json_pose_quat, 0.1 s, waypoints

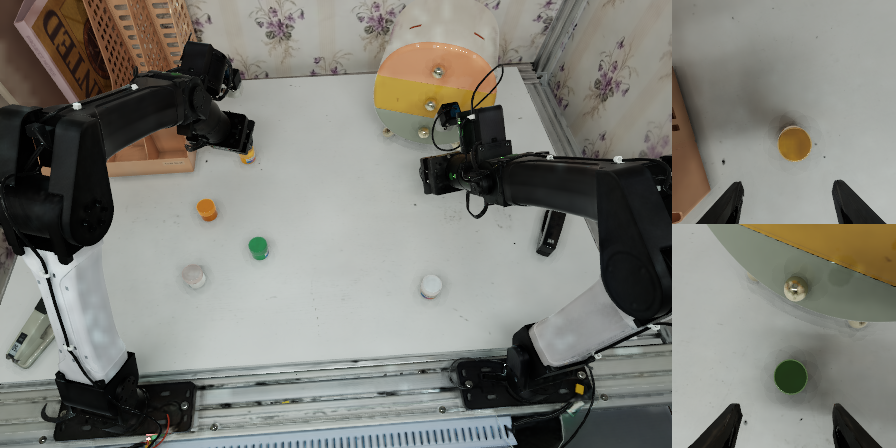R 381 -238 77, 67 11 -74, 17 -99 0, 62. L 479 158 81, 44 -13 -89, -29 -96 0, 62. Camera -122 -8 718, 53 -3 -85, -7 -100 -1
{"right": {"position": [0.381, -0.238, 0.077], "rotation": [0.030, -0.929, -0.081, -0.361], "gripper": 0.062}, "left": {"position": [0.479, 0.158, 0.081], "rotation": [0.033, 0.961, -0.144, 0.234], "gripper": 0.062}}

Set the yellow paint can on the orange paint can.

{"right": {"position": [0.390, -0.238, 0.068], "rotation": [0.027, -0.929, -0.078, -0.361]}, "left": {"position": [0.486, 0.155, 0.071], "rotation": [0.031, 0.961, -0.143, 0.235]}}
